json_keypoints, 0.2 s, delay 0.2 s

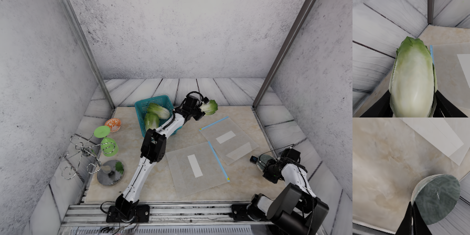R 187 -419 58, 33 -6 -94, 77 -57 31, 4. L 567 -98 151, 62 -59 -52, -77 -58 -25, 54. Camera -134 73 878, 66 -1 -75, -1 -100 0
{"right": {"points": [147.2, -411.7, 171.2, 177.9, -412.3, 54.5, 196.4, -426.0, 62.0]}, "left": {"points": [493.0, -27.4, 213.6, 538.1, -119.7, 141.2, 595.6, -76.4, 160.1]}}

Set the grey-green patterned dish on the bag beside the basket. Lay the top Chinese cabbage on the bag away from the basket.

{"right": {"points": [146.0, -411.0, 168.9, 176.6, -411.8, 52.4, 192.0, -423.1, 58.2]}, "left": {"points": [496.3, -54.3, 157.1, 567.0, -136.6, 103.1, 591.5, -113.4, 110.9]}}
